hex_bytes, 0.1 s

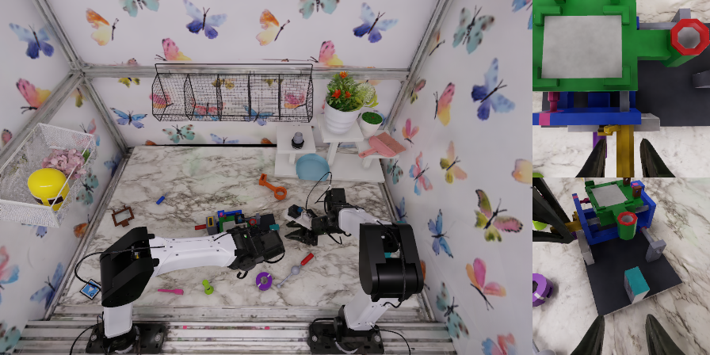R 88 791 422, -80 58 14, 18 0 98, 37. L -62 802 354, -11 87 49, 98 1 19, 34. Camera 881, 1 77 63, 100 -1 0

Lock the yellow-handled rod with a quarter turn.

8008008008008008009D5800800800800800800B4C
